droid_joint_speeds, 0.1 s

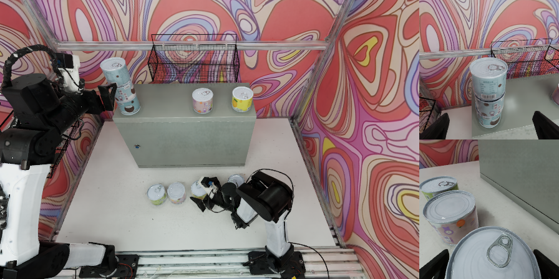R joints 39 113 21 74 -18 -5, 277 -18 43, 52 81 -29, 84 -54 -1, 92. L joints -9 78 115 -46 1 1, 365 245 530, 97 -17 -16, -17 -99 0, 93. Camera -119 -64 880, 63 -1 -78, -2 -100 -1

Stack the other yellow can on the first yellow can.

[0.00, 0.00, 0.00, -0.01, 0.00, 0.00, 0.00, 0.00, 0.00, 0.00, 0.00, 0.00, 0.00, 0.00]
